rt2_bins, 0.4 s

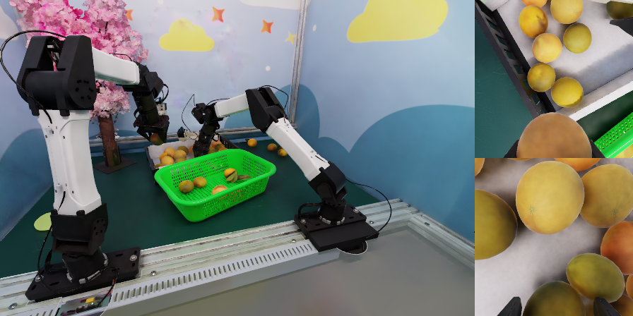R 532 6 52, 44 29 -85, 88 -35 34, 56. L 395 162 177, 41 -8 -91, -32 -94 -7, 47. Camera -402 90 432, 88 -26 -40, -28 -96 0

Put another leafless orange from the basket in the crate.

0 117 116 158 128 128 123 103 135 115 124 137 127 98 143
